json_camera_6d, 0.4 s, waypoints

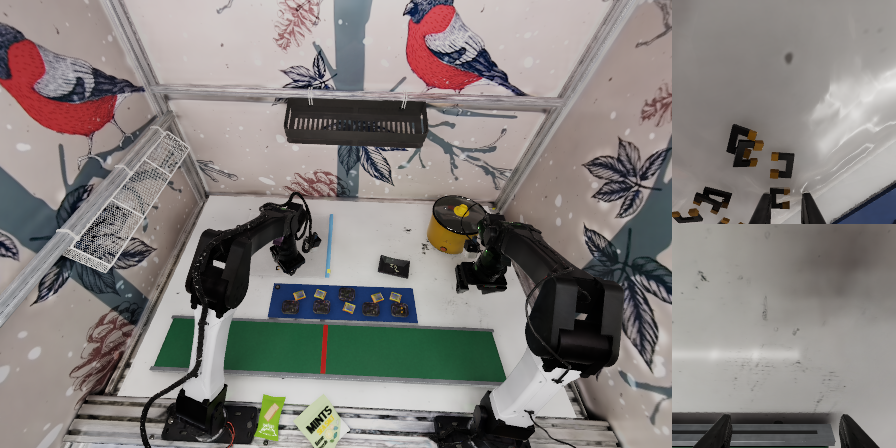R 378 183 815, -1 66 75, 100 4 -2, 64. L -146 146 923, -2 66 75, 61 60 -52, 20. Camera 809, 1 -66 -75
{"right": {"position": [0.378, 0.183, 0.815], "rotation": [0.041, -0.753, 0.656, 0.999, 0.039, -0.018], "gripper": 0.064}, "left": {"position": [-0.146, 0.146, 0.923], "rotation": [0.790, -0.448, 0.418, 0.612, 0.599, -0.516], "gripper": 0.020}}

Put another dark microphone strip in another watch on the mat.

{"right": {"position": [0.378, 0.183, 0.815], "rotation": [0.040, -0.753, 0.656, 0.999, 0.039, -0.017], "gripper": 0.064}, "left": {"position": [-0.146, 0.143, 0.927], "rotation": [0.793, -0.457, 0.403, 0.610, 0.609, -0.508], "gripper": 0.021}}
